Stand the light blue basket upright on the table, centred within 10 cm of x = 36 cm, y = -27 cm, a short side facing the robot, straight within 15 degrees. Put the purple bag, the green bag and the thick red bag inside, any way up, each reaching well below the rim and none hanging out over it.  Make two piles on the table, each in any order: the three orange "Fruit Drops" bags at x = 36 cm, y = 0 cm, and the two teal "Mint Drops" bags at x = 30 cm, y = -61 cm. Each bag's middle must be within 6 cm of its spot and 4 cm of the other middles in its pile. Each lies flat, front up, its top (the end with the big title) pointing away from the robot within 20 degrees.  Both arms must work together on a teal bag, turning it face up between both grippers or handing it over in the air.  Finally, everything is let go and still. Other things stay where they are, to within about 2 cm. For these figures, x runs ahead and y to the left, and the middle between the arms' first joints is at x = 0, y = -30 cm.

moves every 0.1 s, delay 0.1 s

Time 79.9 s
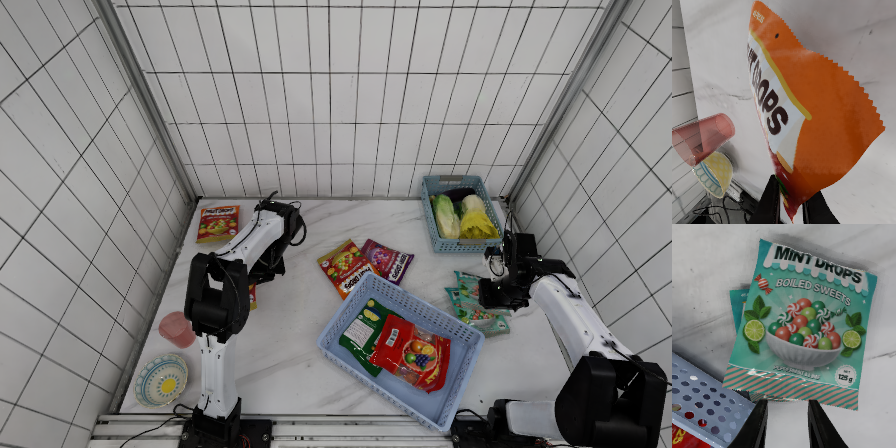C550 R596699347499596529600501499031 L445700364451586485584552519012

L499495501
L500496502
L500496502
L500496502
L501496502
L501496502
L501497502
L500497502
L500497502
L501497502
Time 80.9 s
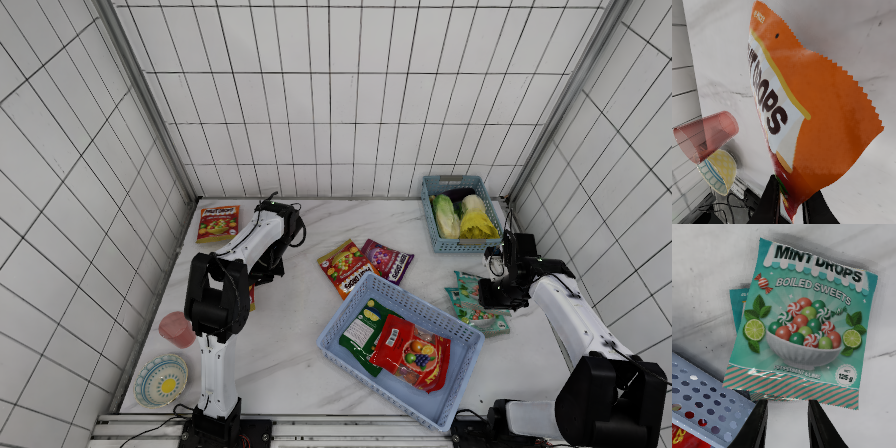C550 R596699347499596529600501499031 L444699363450585485583552518012

L501497502
L501497502
L500498502
hold
hold
hold
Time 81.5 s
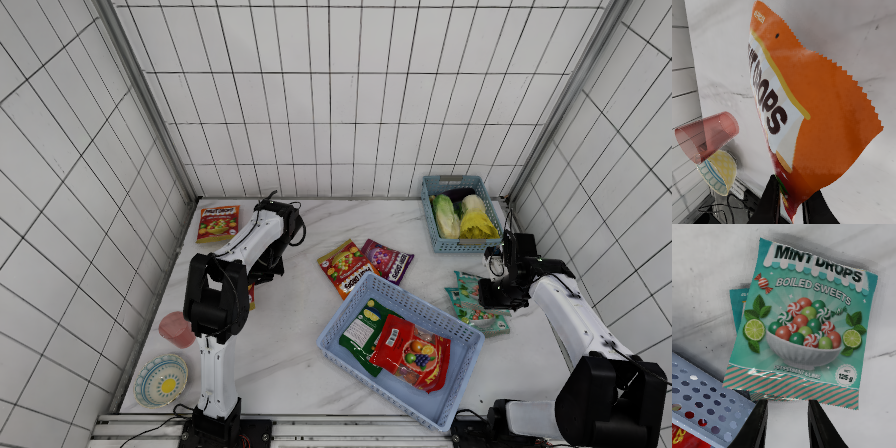C550 R596699347499596529600501499031 L444699364450585486584552518012

hold
R500495500502505506505 L501500501500500500525
R501490500504510512505 L501500501500500500525
R502486498506515518500 L501503500500500500520
R502485497506517521500 L501507498
R499488495506516523500 L502513498
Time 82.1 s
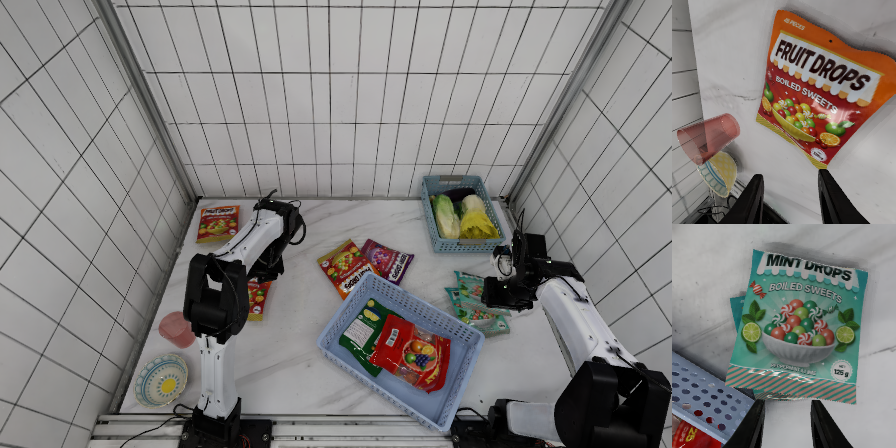C550 R598695347493594534598512487035 L444698365450585487583552519035

R497492493505516524500 L502519497
R497497491505515525500 L503523497
R498498490506515526500 L503526497
R499499492507515526500 L503526498
R499499494508515525500 L503528498
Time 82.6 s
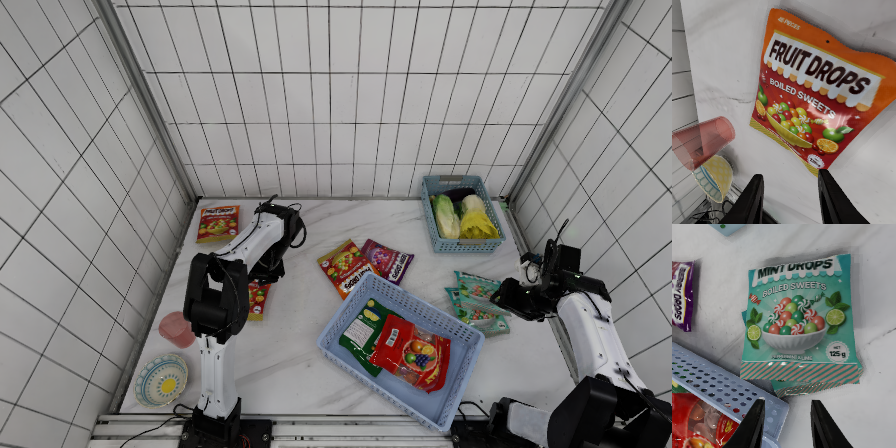C550 R600693344479587544586538467035 L444702365450586488583552519035

R499500495508514525500 L504529497
R500501495509514525500 L504531498
R501501496509515525500 L504532497497499499500
R501502497510515524500 L505534497497499499500
R501502498510514524500 L505535496496499500500
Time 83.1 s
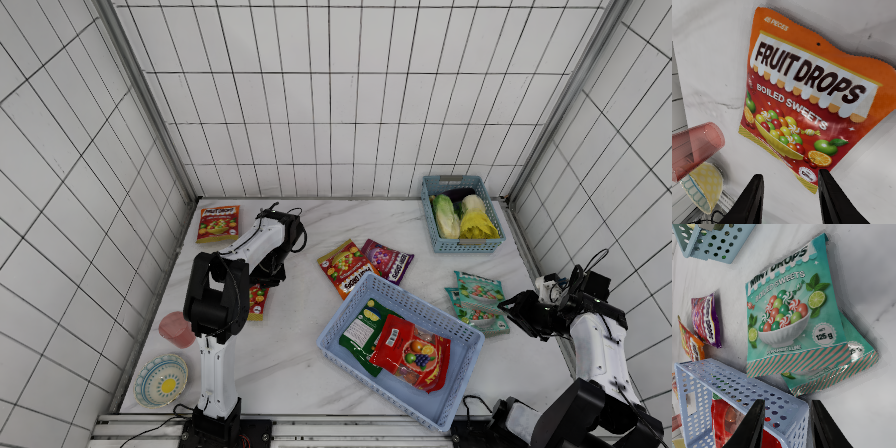C550 R603695340469576556563561452035 L444707365450586490584551520035

R502502499511514524500 L506537495495499500500
R502502500511514524500 L512532497495499500500
R502503500511514523500 L518526497495499500500
R501503502512515523500 L522520499496498500500
R502503503512515523500 L524515500497498499500
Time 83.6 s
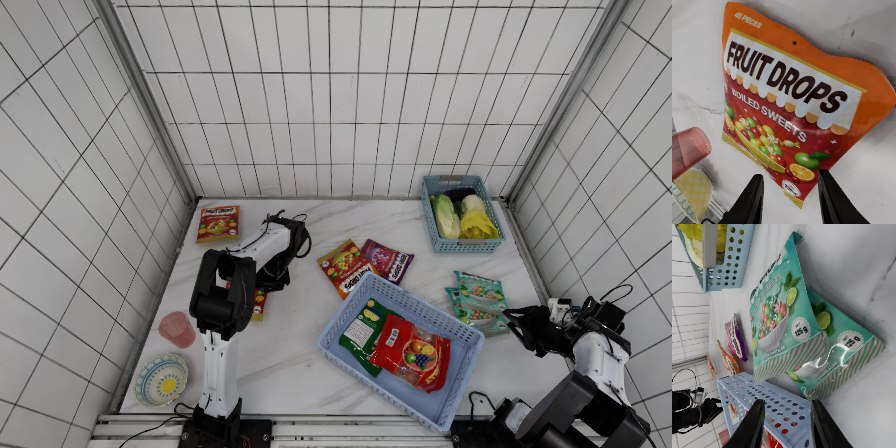C550 R605699338464562570533578447035 L448713366450586490584551519035

R501502505512515523500 L523508498496497499500
R502500507512514521500 L519505495494497499500
R501497508511510516500 L514507492493497500500
R502495508510508512500 L509507489492497500500
R502494508509506509500 L506507487491497500500
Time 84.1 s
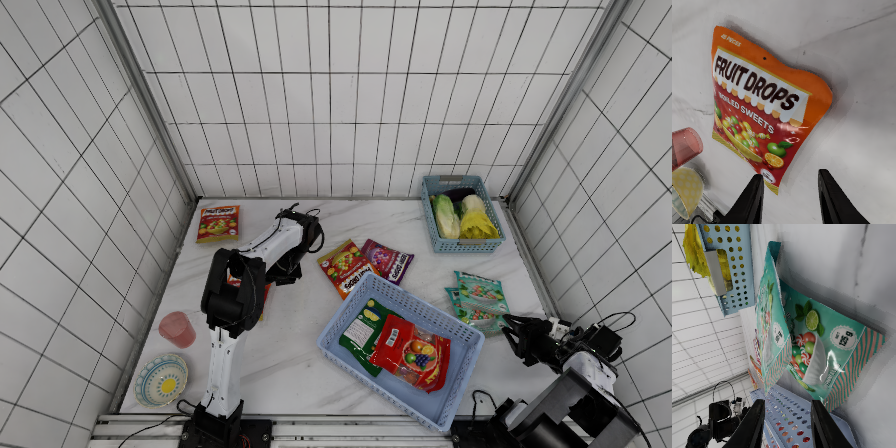C550 R605703338466548580505586450035 L455709369450586493584550521035

R501495506507506508500 L505507489492497500500
R501496505506505508500 L506507490492497500500
R501497505506504507500 L506508489492497500500
R500498504506504507500 L506508490492498500500
R499499503505503507500 L505508490492498500500
